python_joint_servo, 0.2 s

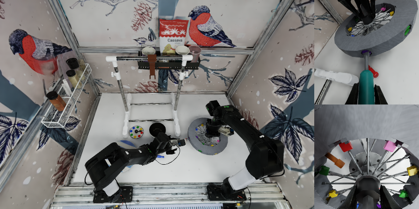R joints 12 95 78 -72 1 113, 297 -247 131, 3 0 -100, -98 19 -3, 32. L joints -52 94 38 31 10 32, 253 -58 111, 42 -80 -44, -88 -24 -41, 21. Camera -93 87 894, 63 -2 -77, -1 -100 1
right.servo_j([0.217, 1.651, 1.365, -1.255, 0.019, 1.968])
right.gripper.move(0.032)
left.servo_j([-0.906, 1.641, 0.656, 0.540, 0.172, 0.563])
left.gripper.move(0.021)

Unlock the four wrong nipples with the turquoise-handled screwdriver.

right.gripper.move(0.000)
left.servo_j([-0.848, 1.632, 0.734, 0.359, 0.356, 0.386])
left.gripper.move(0.000)
